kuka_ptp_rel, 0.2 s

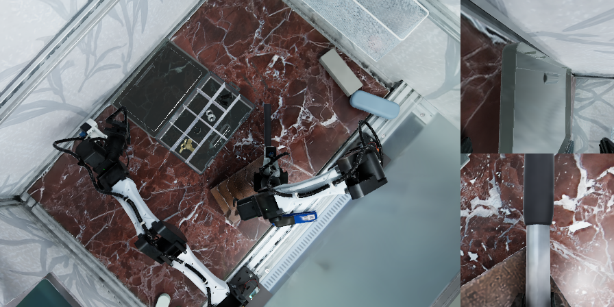R joints 65 109 74 -69 30 114, 198 -86 66, 36 -41 -84, -72 -69 3, 17. L joints -6 162 140 -12 47 -57, 659 112 58, 48 -78 -39, 11 -39 91, 94. Camera 265 17 1157, 5 -5 -100, -74 -67 0

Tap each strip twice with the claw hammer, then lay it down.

R: PTP_REL {A1 -0.03, A2 -0.25, A3 -0.14, A4 0.01, A5 0.01, A6 -0.04}
R: GRIP(0.0)
L: GRIP(94.8)
